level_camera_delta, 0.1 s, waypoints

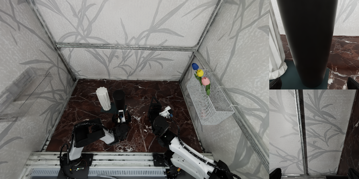R 136 605 382, -4 0 100, -1 100 0, 93. L -82 767 389, -12 6 99, 99 2 12, 92. Camera 865, 2 78 63, 100 -3 0

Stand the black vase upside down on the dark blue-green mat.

R500500500500500500499 L493484498504495498501
